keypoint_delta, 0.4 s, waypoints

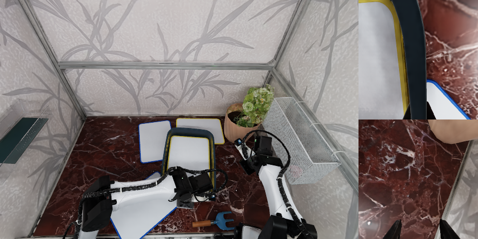R 341 737 429, 14 85 51, 83 -38 40, 44. L 49 788 291, 11 96 27, -9 28 -96, 7. Camera 888, 2 73 69, 100 -2 0

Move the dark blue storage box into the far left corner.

R500500500496502498504498502 L353490580503499504501503491
